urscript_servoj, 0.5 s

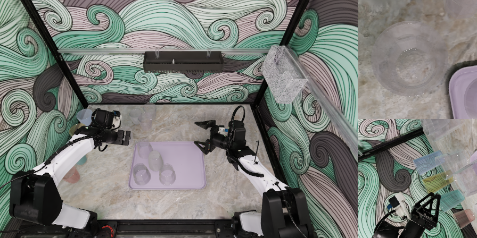R joints 7 75 42 11 -48 94, 343 -135 223, 53 81 -25, -42 0 -91, 96. L joints -11 85 65 -37 -2 -3, 374 236 152, 55 -6 -83, -13 -99 -1, 96. Camera -129 -58 877, 65 0 -76, 0 -100 -1
servoj([0.1308, 1.3094, 0.7341, 0.1887, -0.8328, 1.6479]) # right
rq_move(2) # right
servoj([-0.1854, 1.4809, 1.1331, -0.6393, -0.0431, -0.0535]) # left
rq_move(3) # left

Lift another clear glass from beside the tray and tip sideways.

rq_move(0) # right
servoj([-0.1307, 1.5019, 1.1255, -0.5626, 0.0040, -0.0004]) # left
rq_move(0) # left
